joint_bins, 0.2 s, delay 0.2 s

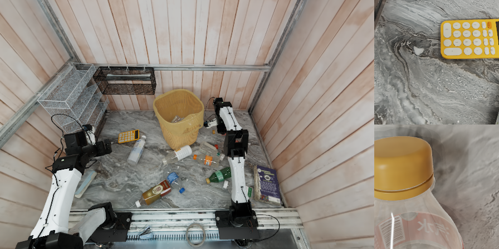R joints 4 146 139 -73 15 -86, 531 -314 59, 17 -25 -95, 98 0 18, 90. L joints 12 56 53 -40 0 0, 292 366 226, 72 14 -68, 20 -98 1, 94. Camera -125 -57 882, 64 -2 -77, -2 -100 1

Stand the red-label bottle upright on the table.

128 128 126 130 128 128 242 128 128 128 128 128 128 254
